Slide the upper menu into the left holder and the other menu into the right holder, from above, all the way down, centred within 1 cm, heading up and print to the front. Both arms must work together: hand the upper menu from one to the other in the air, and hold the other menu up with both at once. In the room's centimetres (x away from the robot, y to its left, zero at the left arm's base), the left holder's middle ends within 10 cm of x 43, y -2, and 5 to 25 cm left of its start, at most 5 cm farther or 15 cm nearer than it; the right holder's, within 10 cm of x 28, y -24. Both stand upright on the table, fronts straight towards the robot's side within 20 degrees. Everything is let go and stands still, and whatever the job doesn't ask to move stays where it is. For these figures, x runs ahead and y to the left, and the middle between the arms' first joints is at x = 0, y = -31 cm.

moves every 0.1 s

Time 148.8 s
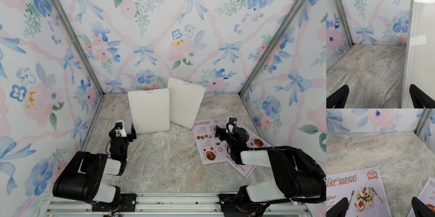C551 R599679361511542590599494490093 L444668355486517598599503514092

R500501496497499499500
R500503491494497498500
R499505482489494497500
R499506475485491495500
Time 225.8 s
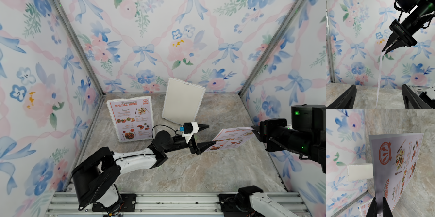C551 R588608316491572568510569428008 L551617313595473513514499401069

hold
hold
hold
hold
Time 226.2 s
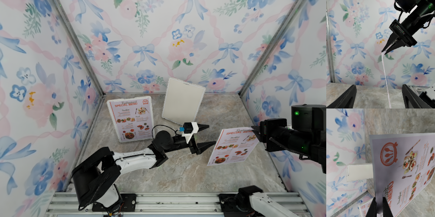C551 R588608316491572568510569428008 L551617313595473513514499401069

hold
hold
hold
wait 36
L507498500498500499490
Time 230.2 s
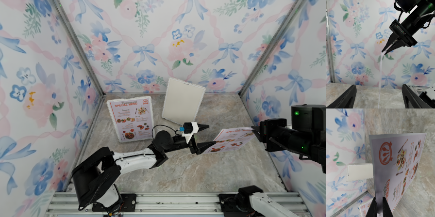C551 R588608316491572568510569428008 L551617313595473513514499401067

L513496501496500499490
L523493502493500499479
L528494504492500499484
L523499505492499500492
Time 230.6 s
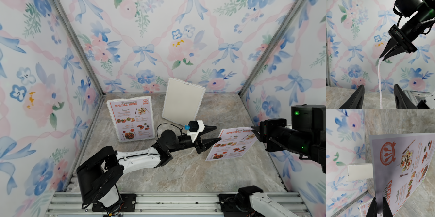C551 R588608316491572568510569428008 L556613312595471512512496401045

L520502507494498501500
L517503507495498502500
L517501507497498501500
L515502506498499501500
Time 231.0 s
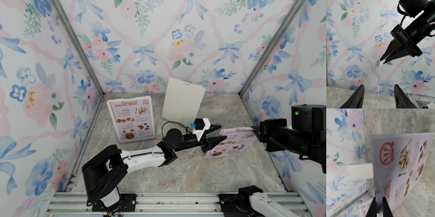C551 R588608316491572568510569428008 L561612313595471514512492401045

L514503506
L513504505
L513503504
L513502503
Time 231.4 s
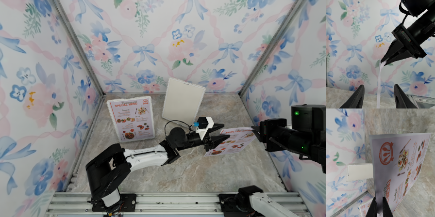C551 R588608316491572568510569428008 L564612314595472514512492401045

L512503504
L509504504
L507505503
L505506503498499502460
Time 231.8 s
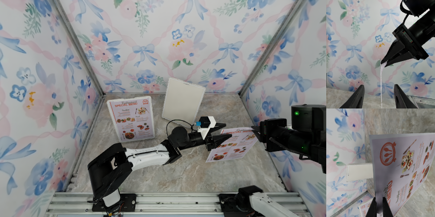C551 R588608316491572568510569428008 L566611314595472514512492401035

L505505503498499501460
L505504502499499501476
L504503502499499501492
L504503502499499501492
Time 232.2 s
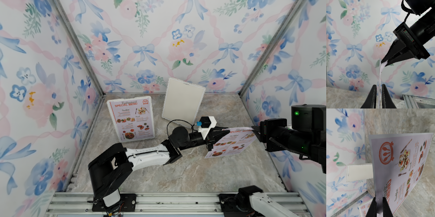C551 R589608316492572568510569428008 L566612314595473515513491401008

L503503502499499501492
L502503501
hold
hold
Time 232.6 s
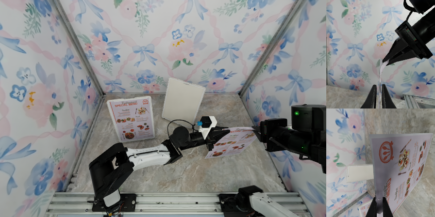C551 R589608316492572569510569428008 L567612315595473516514490401008

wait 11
R499494499 L500494500
R499488500 L500488500
R499482500 L500480500
R499479501 L500477499
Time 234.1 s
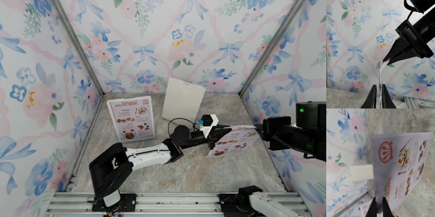C551 R590604316493572569511569428008 L567609315595472516514491401008

R498480500 L498477498
R497481499 L498478498
R497489499499499502523 L498487498
R497496499499499502523 L498494498
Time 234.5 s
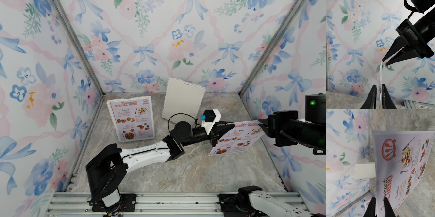C551 R589598316492572569510570429013 L568603315595472516514491401008

R498502499498499501517 L498498498
R503503500 L495493499
R506503501499503497500 L494490499
R507502501499503497500 L493488499502500497492
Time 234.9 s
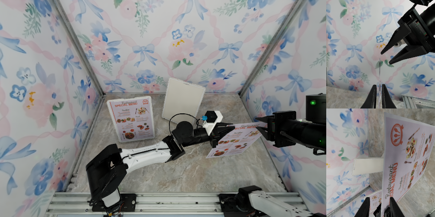C551 R587598315486572568511569429029 L569606315596476516514489402008

R508497495503503497500 L493488499502500497492
R508491489506503498500 L494488499502500497492
R507487485509503498500 L487485502
R507485483510502499500 L481485507500501499492
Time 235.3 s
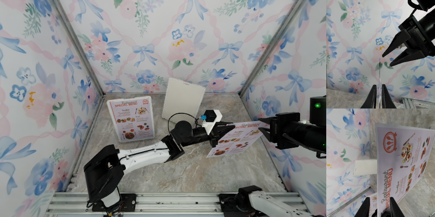C551 R588596313488570571511572431029 L567602315595474516513490401008

R505489489508501499500 L473483513
R504494499506501499500 L468484518497501502492
R502499506503500498500 L471489516496502504492
R500501512503499497500 L473490514495503505492
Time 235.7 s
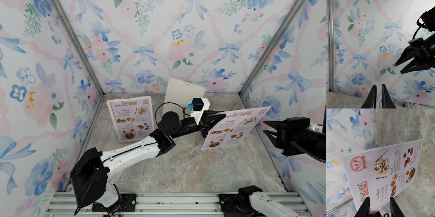C551 R588594310488565575511576435029 L556592320594471517515491402008

R499501513504497497500 L475490512494503506492
R498501515505497497500 L475487513494503506492
R496500519508494496500 L473481512495503505492
R494499523510491496500 L472477511496503504492
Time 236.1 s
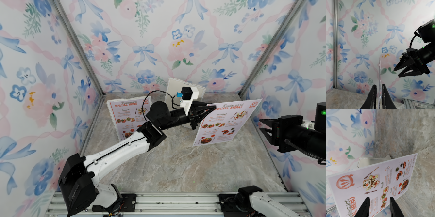C551 R588596313487565575516576437029 L546585325595474517515488402008

R493499525511489495500 L473479510495504504492
R492499530513487495500 L473480510495504504492
R489499532515485494500 L473481510494504504492
R489498533516485494500 L474481510494503504492
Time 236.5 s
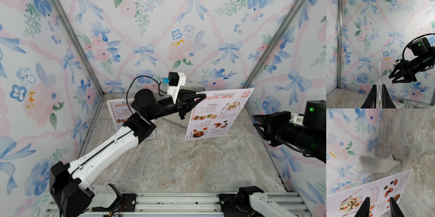C551 R586600321482561577526579444029 L535575328595475517514487402008

R488495534517484493500 L473480508494503504492
R489494535517484493500 L472479508494503504492
R490495534517484493500 L472479508494503504492
R490497534517483493500 L472479508493503504492
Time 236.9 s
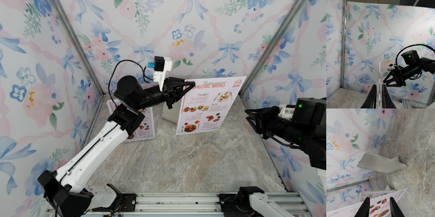C551 R584603330475554580537582456029 L525565331595476518514486402008

R490498534517483493500 L473480508493503504492
R490498534517483493500 L473482508493503505492
R489498533517483493500 L473482509493503504492
R489499533518483493500 L473483510492503504492
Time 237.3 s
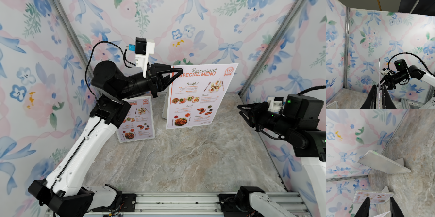C551 R582607339466549580547583470029 L514553332596476518515486402008

R490500532517484494500 L475487514491503505492
R490498530518484494500 L475490517489503505492
R491497530519484494500 L475491519488502505492
R491499529518484493500 L475492520488502505492
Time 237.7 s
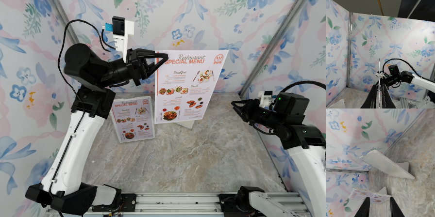C551 R580610348457542580554583486029 L503543333596478519516485402008

R491500529518484493535 L474490519488502504492
R490501529519483493535 L473490518488502504492
R491501527518484494518 L474492519488502504492
R491504529520482493500 L477495518488501503492
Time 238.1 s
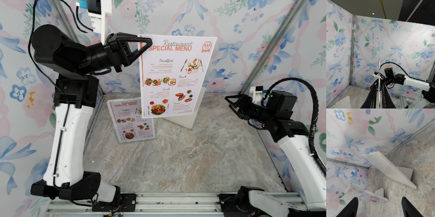C551 R578614356449537578559581501064 L494535334596481520517484403008

R490505532522480492500 L479498518488501503492
R488508534523479492500 L487505518488501502492
R487509533524478492500 L494509519489502502492
R487508530525478492500 L499513519489502501492
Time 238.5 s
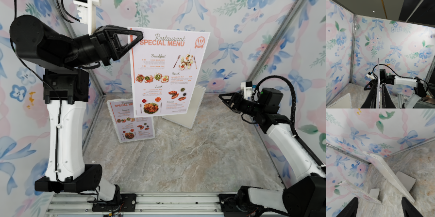C551 R575620366437529572561576523064 L489531334596483520517482403008

R487506529527478492500 L500514520491501501492
R487506527527478492500 L499513521492500500492
R487504525527478492500 L499513520492499500492
R490494516523484494500 L499512519493499500492
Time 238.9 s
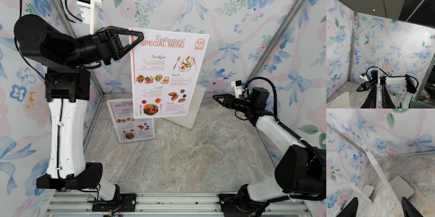C551 R572629377424522561558565548064 L489533336597485520516478404008

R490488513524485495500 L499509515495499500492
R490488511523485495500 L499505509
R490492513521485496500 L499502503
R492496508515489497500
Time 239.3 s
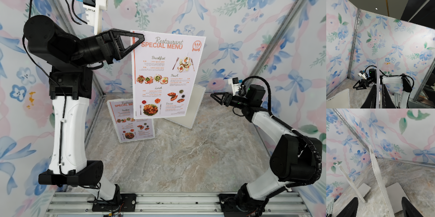C551 R570629381418515555553554565064 L489535340597486521517473405008

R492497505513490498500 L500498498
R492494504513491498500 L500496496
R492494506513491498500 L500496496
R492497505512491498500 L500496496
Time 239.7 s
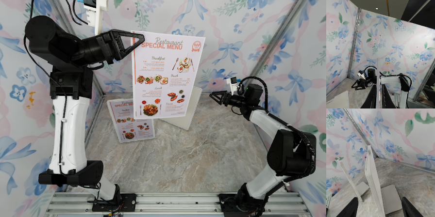C551 R569629383415512550550547573064 L489536340597486521517472405008

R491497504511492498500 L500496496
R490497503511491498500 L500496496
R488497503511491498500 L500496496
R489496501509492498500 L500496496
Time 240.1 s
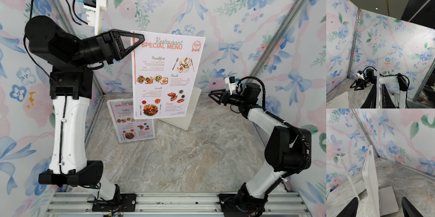C551 R567629385412510546546541579064 L489535340597486521517473405008

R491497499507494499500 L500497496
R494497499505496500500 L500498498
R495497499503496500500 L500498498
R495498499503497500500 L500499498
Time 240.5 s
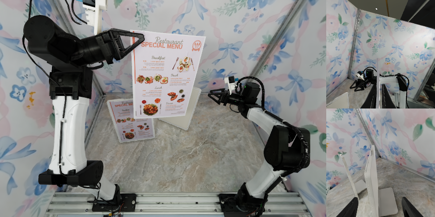C551 R567629385411509544544537581064 L489535339597486521517474405008

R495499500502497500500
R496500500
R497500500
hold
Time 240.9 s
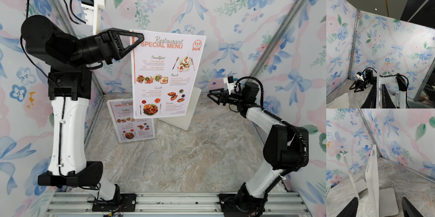C551 R565629385410509543543537583064 L489534338597485521517475405008

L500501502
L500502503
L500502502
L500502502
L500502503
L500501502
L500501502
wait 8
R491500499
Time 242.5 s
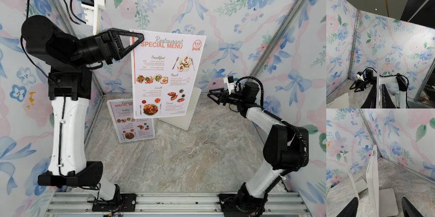C551 R565629385410508542542536583064 L489534339597485521517475405008

R483500499
R471500498500499500500
R465501498499499500500
R468502503499500500481
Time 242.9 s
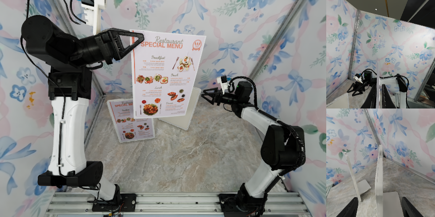C551 R555628384408508538539534586060 L489534339597485521517475405008

R472504509498502500481
R479505514498504500489
R482505517498504500500
R490504513498504500500
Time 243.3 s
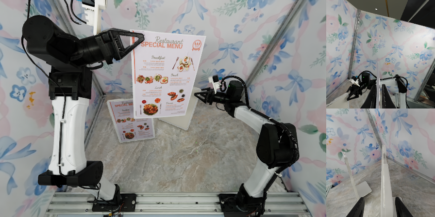C551 R546629386408509538538534586045 L489535339597485521517474405008

R497502509498504500500
R503502506498504501460
R504501505498503501460
R503501504499502501477
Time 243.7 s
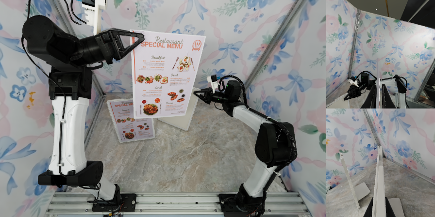C551 R546630387409510539540535585012 L489535339597485521517474405008

R503500502499501501488
R502500502499501501488
R502500502499501501488
R502493501
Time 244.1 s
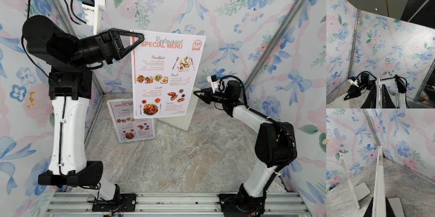C551 R546630387409510540541535584013 L489535339597485521517474405008

R502487501
R502479498500498500490
R502472496500496500490
R506466481501490500490
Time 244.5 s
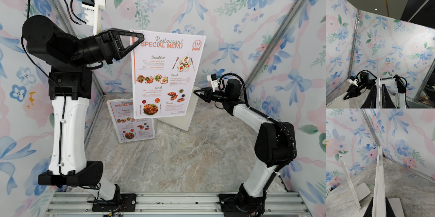C551 R546629388409512540541538583013 L489535339597485521517474405008

R510460467503485501490
R510461466505484502490
R508461454505483502490
R505459443506482502490
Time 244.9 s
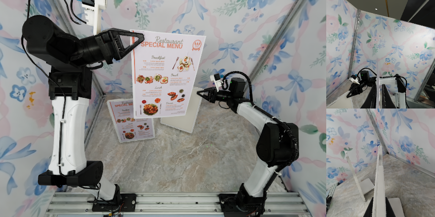C551 R550628385407514533536540584013 L489535339597485521517474405008

R501460443506483503490
R497461436507482504490
R493462432509481504490
R493462439509482504490
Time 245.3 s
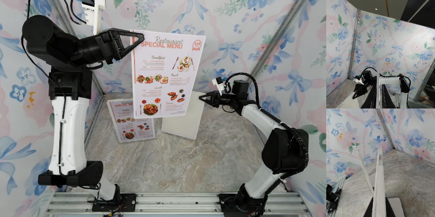C551 R550627374405515526530542586013 L489535339597485521517474405008

R487462438509481505490
R482463436509481506490
R482466440508482506490
R475466437507479507490
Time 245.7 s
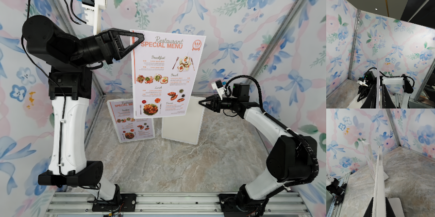C551 R548626365404516521526541588013 L489535339597485521517474405008

R472466436507478508490
R476467442507480508490
R474467440506478508490
R472466441507477509490
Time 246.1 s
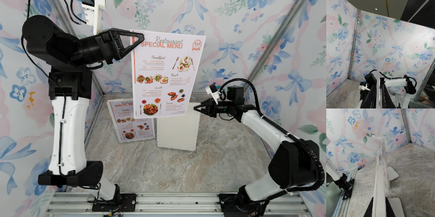C551 R539626355402517510516541590013 L489535339597485521517474405008

R478467446507479509490
R476467445506479509490
R475468446506478509490
R475468447506478509490
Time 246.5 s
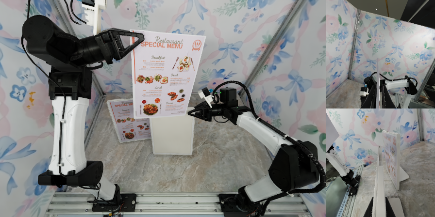C551 R530627347401517499506540592013 L489535339597485521517474405008

R477470448505478509490
R484469452504480509490
R489468455504482510490
R493467457503483510490
